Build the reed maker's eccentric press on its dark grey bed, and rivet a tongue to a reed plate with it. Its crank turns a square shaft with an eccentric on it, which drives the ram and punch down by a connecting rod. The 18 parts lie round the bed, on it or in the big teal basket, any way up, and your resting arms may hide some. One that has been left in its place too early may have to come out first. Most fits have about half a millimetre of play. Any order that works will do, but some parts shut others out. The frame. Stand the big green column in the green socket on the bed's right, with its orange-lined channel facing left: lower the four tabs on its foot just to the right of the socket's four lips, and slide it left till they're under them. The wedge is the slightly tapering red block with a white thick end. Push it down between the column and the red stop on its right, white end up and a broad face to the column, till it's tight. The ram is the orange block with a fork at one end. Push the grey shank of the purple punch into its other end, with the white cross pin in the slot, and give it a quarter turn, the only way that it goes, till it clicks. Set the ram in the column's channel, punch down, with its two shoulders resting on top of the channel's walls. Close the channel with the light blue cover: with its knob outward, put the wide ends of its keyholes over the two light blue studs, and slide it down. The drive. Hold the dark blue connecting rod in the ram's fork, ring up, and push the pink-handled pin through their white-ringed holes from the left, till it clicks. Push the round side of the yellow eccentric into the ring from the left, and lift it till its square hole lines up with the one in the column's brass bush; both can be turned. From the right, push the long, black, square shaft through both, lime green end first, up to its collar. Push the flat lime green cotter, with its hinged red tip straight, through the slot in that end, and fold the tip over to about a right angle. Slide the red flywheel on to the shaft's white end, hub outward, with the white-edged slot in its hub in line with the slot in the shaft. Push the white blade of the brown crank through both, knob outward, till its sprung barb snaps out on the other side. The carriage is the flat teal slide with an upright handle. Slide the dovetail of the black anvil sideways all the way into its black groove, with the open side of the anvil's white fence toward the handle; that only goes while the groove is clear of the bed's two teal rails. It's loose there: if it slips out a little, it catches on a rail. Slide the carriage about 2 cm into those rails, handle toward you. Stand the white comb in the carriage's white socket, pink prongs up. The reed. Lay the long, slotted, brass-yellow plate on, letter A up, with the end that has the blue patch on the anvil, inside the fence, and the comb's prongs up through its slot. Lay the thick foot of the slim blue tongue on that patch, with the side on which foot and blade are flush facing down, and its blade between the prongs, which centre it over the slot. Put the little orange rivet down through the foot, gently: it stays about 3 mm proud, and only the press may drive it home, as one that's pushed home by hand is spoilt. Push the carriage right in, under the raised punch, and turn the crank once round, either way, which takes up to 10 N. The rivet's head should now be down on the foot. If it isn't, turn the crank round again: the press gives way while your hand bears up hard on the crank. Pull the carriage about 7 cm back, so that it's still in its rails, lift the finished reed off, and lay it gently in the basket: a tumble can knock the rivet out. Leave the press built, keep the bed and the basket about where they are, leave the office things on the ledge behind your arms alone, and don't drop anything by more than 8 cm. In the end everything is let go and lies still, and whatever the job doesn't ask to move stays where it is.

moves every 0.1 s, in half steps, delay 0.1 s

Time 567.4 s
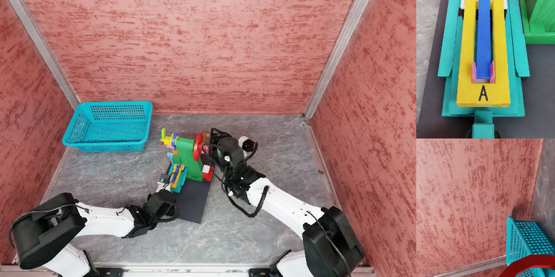C551 R505654383472522593495597475036 L465711355518562577597501477012

R497498502 L504490517505500497500
L504488517507500496500
L504488517507500496500
L504488517507500496500
L504488517506500494500
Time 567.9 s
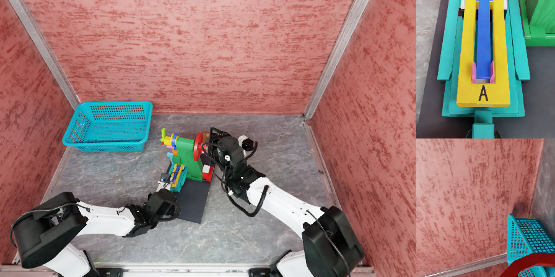C551 R504654383470522593495597475036 L465711355517561577597501477012

L505488516506500494500
L505488516506500494500
L505488516507500496500
L505488516507500496500
L505488516507500496500
L505488516506500494500
L505488516506500494500
L505488516506500494500
L505488516506500494500
L505488516506500494500
R500500500500500500495 L505488516506500494500
R500500500500500500495 L505488516506500494500
R500500500500500500490 L505488516506500494500
R500500500500500500490 L505488516506500494500
R500500500500500500490 L505488516506500494500
